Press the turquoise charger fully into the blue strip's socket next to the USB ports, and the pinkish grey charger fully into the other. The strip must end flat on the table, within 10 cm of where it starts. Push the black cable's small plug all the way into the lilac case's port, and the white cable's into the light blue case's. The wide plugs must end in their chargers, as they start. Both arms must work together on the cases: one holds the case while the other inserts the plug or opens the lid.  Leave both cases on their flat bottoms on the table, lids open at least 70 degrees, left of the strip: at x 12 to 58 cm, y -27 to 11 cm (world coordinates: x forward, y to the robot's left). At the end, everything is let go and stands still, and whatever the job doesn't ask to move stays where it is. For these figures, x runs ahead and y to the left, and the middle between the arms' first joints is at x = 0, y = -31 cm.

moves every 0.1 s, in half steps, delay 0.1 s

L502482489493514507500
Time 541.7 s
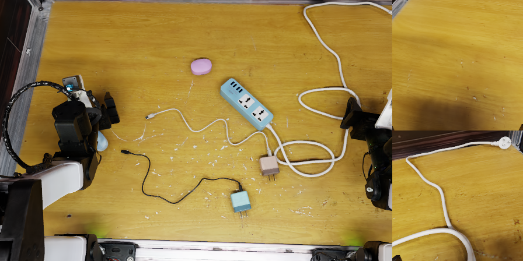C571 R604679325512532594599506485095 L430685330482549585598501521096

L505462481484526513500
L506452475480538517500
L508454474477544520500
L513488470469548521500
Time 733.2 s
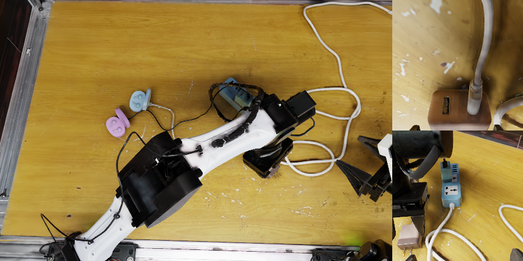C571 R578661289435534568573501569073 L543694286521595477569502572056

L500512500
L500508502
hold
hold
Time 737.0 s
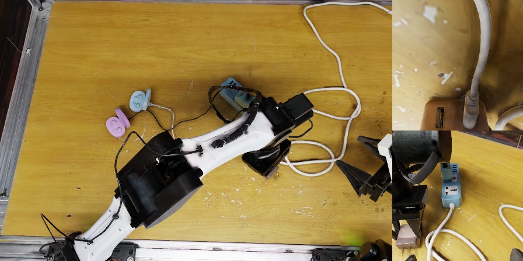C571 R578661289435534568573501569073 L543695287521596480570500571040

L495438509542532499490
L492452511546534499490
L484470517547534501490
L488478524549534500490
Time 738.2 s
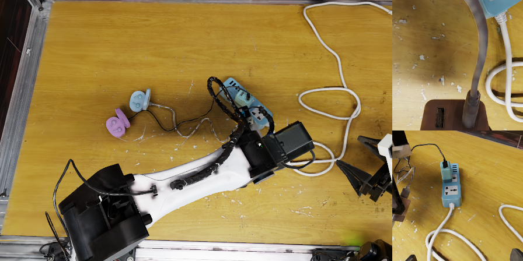C571 R578661289435534568573501569073 L534682290520594528594473521040

L511468543557536491490
L513468544559538491490
L515466544559538489490
L515468544559536489490
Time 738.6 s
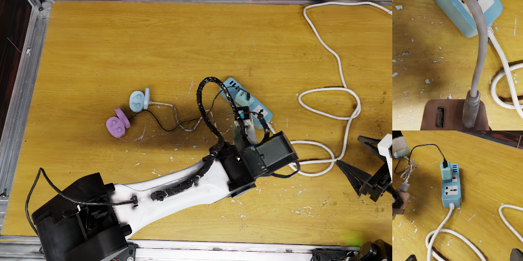C571 R578661289435534568573501569073 L530683292526586543596472498040

L515466546559536487490
L518462548561536486490
L516460548560536484490
L514454552562534482490
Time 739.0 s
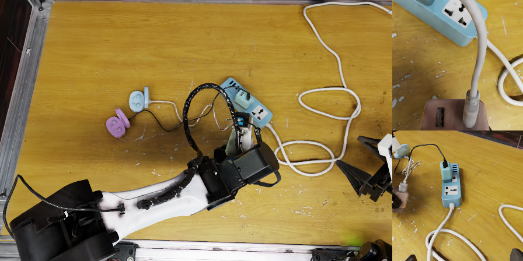C571 R578661289435534568573501569073 L528685294536577553593475473040

L515450554562534482490
L516446552564534482490
L518442550564536480490
L519440544559536478490
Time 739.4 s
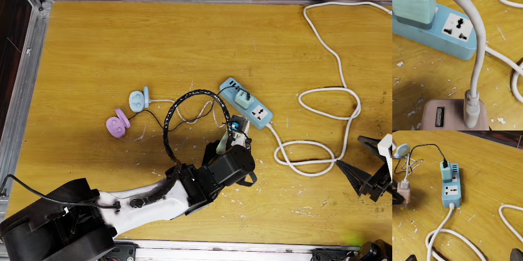C571 R578661289435534568573501569073 L524687298545565561587484454040

L522438537555534479490
L525440532549530480490
L524448526547528480490
L518458525544528483490
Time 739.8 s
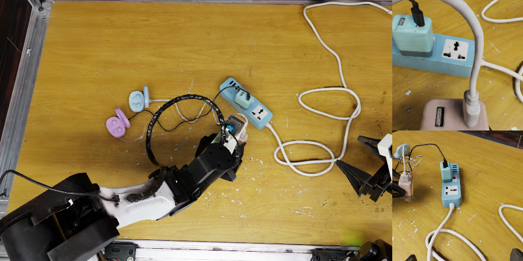C571 R578661289435534568573501569073 L523684302556551566579491439040

L512466522542528485490
L513464516534522486490
L518458511528516485490
L521458507522512484490
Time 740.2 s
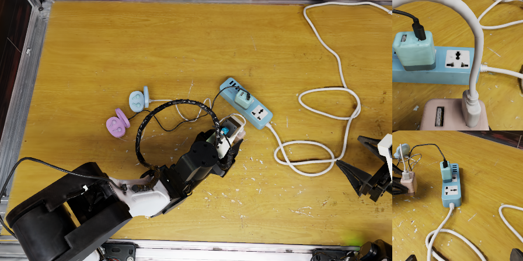C571 R578661289435534568573501569073 L522684305562543566573499431040

L517466507518508485490
L513472506514506488490
L511478506512504488490
L509478507511504490490
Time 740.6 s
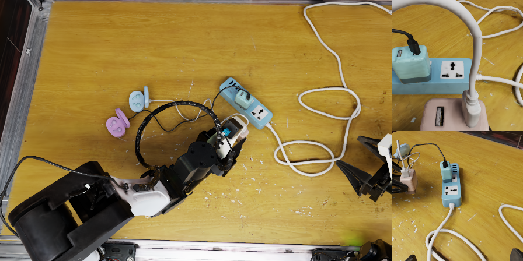C571 R578661289435534568573501569073 L523682305566538565570500429040

L507478507509502491490
L507478505507500491490
L505482503505500493490
L502490502
